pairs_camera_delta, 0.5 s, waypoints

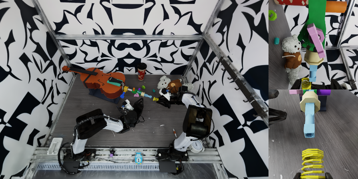R 181 81 890, -84 5 54, 34 -73 59, 26. L 53 82 856, 38 -73 57, 4 -60 -80, 34. Camera 897, 1 -61 -79

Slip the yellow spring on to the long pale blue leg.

R: position x=-5 y=-8 z=-14 rotation rx=+2.0 ry=-1.7 rz=+0.7 grip=-26 | L: rotation rx=+0.0 ry=+0.1 rz=-0.1 grip=+1
